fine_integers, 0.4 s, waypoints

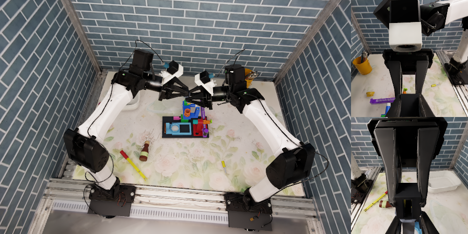R 333 -2 331, 0 96 -27, 100 -1 -1, 26. L 331 20 368, -1 -96 -27, -100 1 0, 22. Camera -107 35 911, 51 2 -86, 7 -100 2
33315,-157,33096,-14116,-13965,-10686,2589,33079,2036,36812,14031,-14143,10619,2170

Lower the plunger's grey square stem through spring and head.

33424,-6544,33364,-14752,-13474,-11597,2654,34647,-455,31299,16906,-15646,10062,1134
